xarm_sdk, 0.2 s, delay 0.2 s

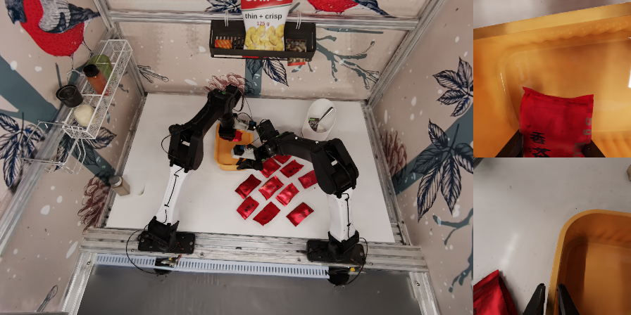R 307 57 65, -18 75 -63, 97 23 -1, 10. L 462 101 66, 8 -13 -99, -99 8 -9, 45. Camera -188 40 974, 51 3 -86, 6 -100 0
right.set_servo_cartesian([306.9, 57.3, 65.3, -179.5, -50.7, 102.9])
right.set_gripper_position(104)
left.set_servo_cartesian([461.6, 101.1, 66.0, -174.9, -7.2, -95.2])
left.set_gripper_position(448)

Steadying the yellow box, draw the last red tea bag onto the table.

right.set_servo_cartesian([306.8, 57.4, 65.2, -179.5, -50.7, 102.8])
right.set_gripper_position(61)
left.set_servo_cartesian([524.3, 94.6, 121.6, -155.7, -11.7, -89.3])
left.set_gripper_position(417)
